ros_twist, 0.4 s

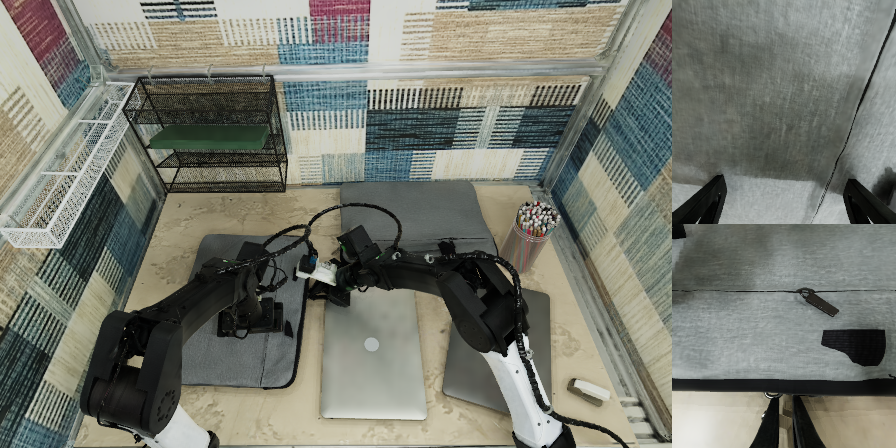R 372 108 26, 4 77 -64, 100 -6 -1, 10. L 274 234 46, 7 1 -100, 7 -100 0, 87. Camera -124 40 876, 64 1 -77, -1 -100 -3

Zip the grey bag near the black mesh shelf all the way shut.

right_twist: {linear: {x: -0.105, y: 0.003, z: -0.001}, angular: {x: 0.09, y: -0.01, z: -0.19}}
right_gripper: {position: 0.000}
left_twist: {linear: {x: 0.001, y: -0.001, z: 0.000}, angular: {x: 0.00, y: 0.00, z: 0.00}}
left_gripper: {position: 0.088}
